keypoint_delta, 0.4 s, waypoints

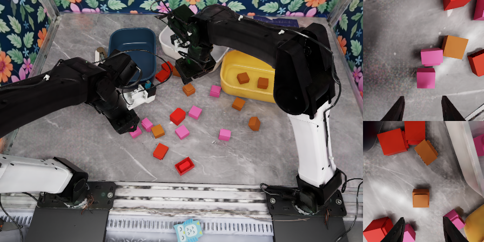R 32 614 491, -10 98 16, 85 0 53, 51. L -154 619 333, 13 99 11, 60 1 -80, 51. Camera 693, 0 88 48, 100 0 0

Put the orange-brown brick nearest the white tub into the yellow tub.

R499508496498501492505501498 L498505495503499493499501501
